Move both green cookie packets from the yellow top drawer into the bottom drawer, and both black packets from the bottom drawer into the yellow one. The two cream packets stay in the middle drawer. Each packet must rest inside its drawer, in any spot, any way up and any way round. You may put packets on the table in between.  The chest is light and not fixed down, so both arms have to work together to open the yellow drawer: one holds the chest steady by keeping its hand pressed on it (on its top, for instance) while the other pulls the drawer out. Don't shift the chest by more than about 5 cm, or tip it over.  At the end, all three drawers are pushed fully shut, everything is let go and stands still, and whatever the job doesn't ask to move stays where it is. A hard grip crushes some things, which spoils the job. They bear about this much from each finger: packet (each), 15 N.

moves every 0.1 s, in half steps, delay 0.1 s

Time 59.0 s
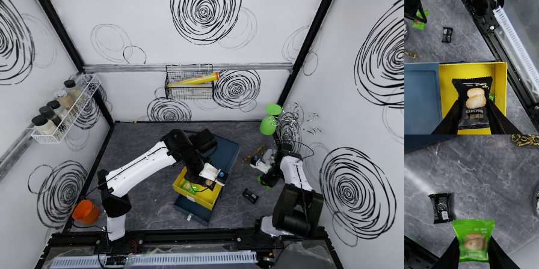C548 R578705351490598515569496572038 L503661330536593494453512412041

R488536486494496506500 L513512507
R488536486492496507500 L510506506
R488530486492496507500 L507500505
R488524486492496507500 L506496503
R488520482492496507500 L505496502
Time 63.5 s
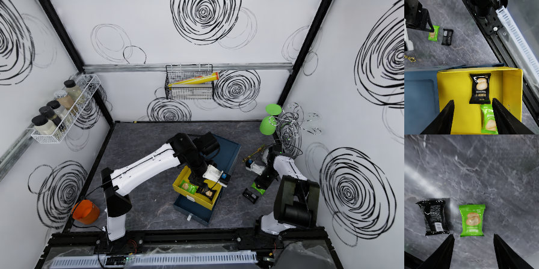C548 R574711351493599512567496574061 L504665333540591493453513413060

R444500451504500520500 L432486514494504501500
R461496474507502517500 L459492504494506501500
R467492486508502514500 L469494501495506498500
R471492488508502514500 L470496500496506497500
R473494487508500511500 L470494503496504497500
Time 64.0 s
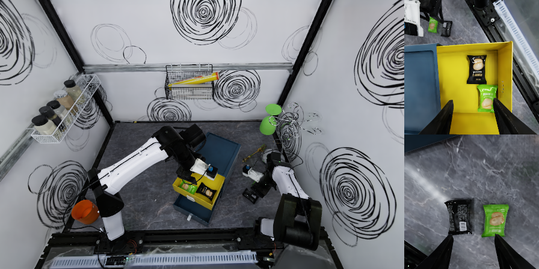C548 R568712343486598513568500573061 L494664336538592491452512413060

R475494491508500511500 L473490505498504496500
R477492494508500511500 L477490503497504495500
R478492496508500511500 L478494501496504497500
R478492496507500510500 L478494501
R479492495507498510500 L480494502
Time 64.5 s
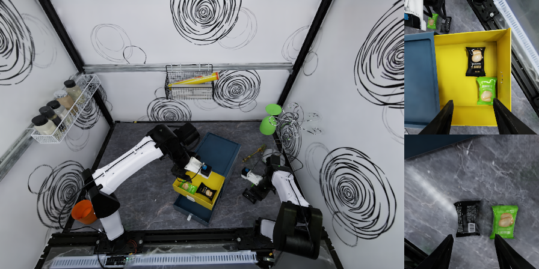C548 R565712340484598515568500573061 L491663338539592492451513414060

R481492499507498510500 L483494498
R485492501507500508500 L486494496
R488492502506500506500 L492494493495502496500
R488492504506500506500 L493494492494502497500
R488492504506500506500 L493494492
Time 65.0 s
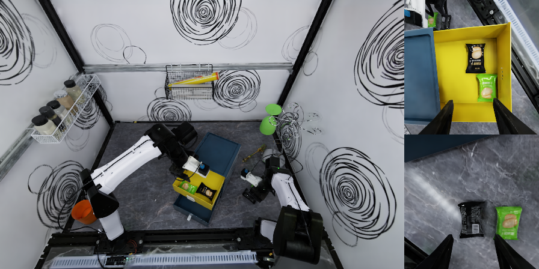C548 R564712340483597516568500573061 L489664338539592492451513414060

R490492503504500507500 L495492496
R491492505503500505500 L495492496
R495496503 L497494495
R496496502 L498494496
R499496503 L499494498
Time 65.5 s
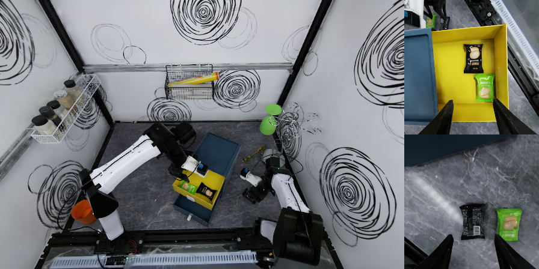C548 R563712340480596518568500573061 L488663338540591489450512414060

hold
hold
L502498504
R502498504
R502496504
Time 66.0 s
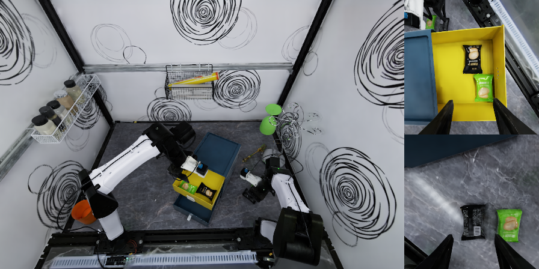C548 R563712340480596518568501573061 L488663338540591489450512414060

R502496504
hold
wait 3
L496510502507500508500
L491518505510500515500
L483534507515498528500
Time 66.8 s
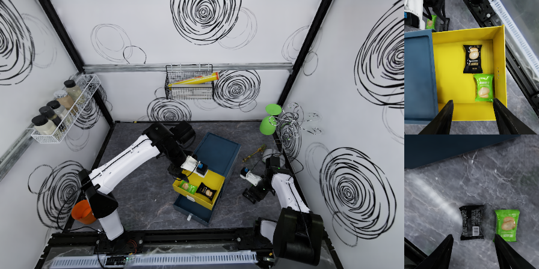C548 R563711341480596518568500573061 L487663339538592492451513414060

L476548506519498535500
L477558499511500537496
L479564495503498535500
L482560496497496529500
L488560495495496525500
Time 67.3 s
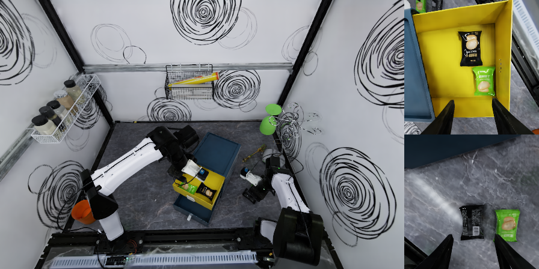C548 R563711341480596518568500573061 L485668338526597497448512415057

L492558493493498524500
L493552492493498520500
L495550491493498520500
L493548490492498518500
L495548491492500518500
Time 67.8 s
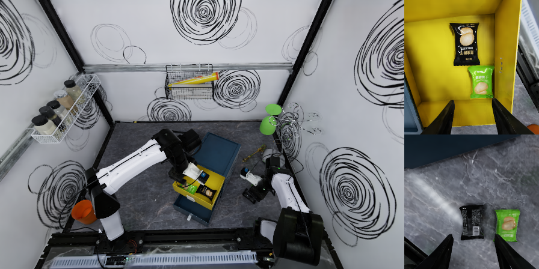C548 R563711341480596518568500573061 L485672338521598495448507415057

L495546491493500517500
L496540493494500515500
L496534493496500514500
L497532495498500513500
L497530495498500513500
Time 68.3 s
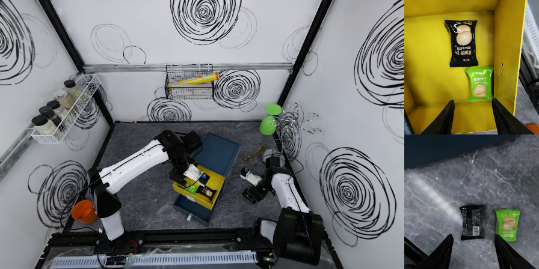C548 R563711341480596518568500573061 L484674337519598494448505415057

L497530495498498513500
L497526495497498511500
L497516499497498506500
L498506501
hold
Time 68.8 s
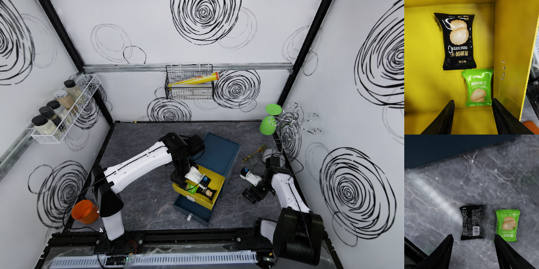C548 R563711341480596518568500573061 L484678337514599492448501415057

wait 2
L499514494493498508500
L500530487484498518500
L500536487483498518500
L497532486484498518500
L495512487490500507500
L496504488
